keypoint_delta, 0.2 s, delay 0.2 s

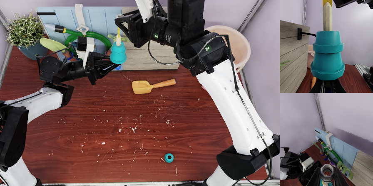R -22 416 417, -77 32 55, 62 17 76, 21. L -47 571 390, 97 -17 16, 13 -17 -98, 11. Camera 861, 5 90 44, 100 -5 0

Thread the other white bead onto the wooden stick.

R500499500512500517486493485 L501503501498503511501500489
